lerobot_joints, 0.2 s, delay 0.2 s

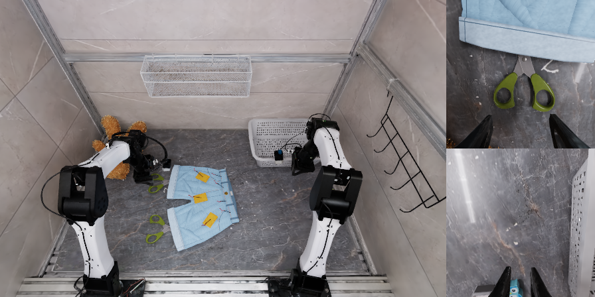R joints -10 120 110 -81 -11 -96, 398 -345 131, 1 20 -98, 100 -9 -1, 23. L joints -3 118 91 -56 9 80, 419 254 63, 10 -15 -98, -99 -12 -9, 64. Camera -120 -49 883, 65 -1 -76, -1 -100 1
{"right_j1.pos": -10.3, "right_j2.pos": 120.4, "right_j3.pos": 110.0, "right_j4.pos": -81.4, "right_j5.pos": -11.1, "right_j6.pos": -96.2, "right_grip.pos": 25, "left_j1.pos": -2.8, "left_j2.pos": 117.6, "left_j3.pos": 91.0, "left_j4.pos": -56.5, "left_j5.pos": 9.2, "left_j6.pos": 79.8, "left_grip.pos": 69}

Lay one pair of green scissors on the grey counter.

{"right_j1.pos": -10.2, "right_j2.pos": 120.0, "right_j3.pos": 109.7, "right_j4.pos": -81.1, "right_j5.pos": -11.0, "right_j6.pos": -95.9, "right_grip.pos": 24, "left_j1.pos": -2.9, "left_j2.pos": 120.2, "left_j3.pos": 91.7, "left_j4.pos": -56.2, "left_j5.pos": 8.8, "left_j6.pos": 79.7, "left_grip.pos": 69}
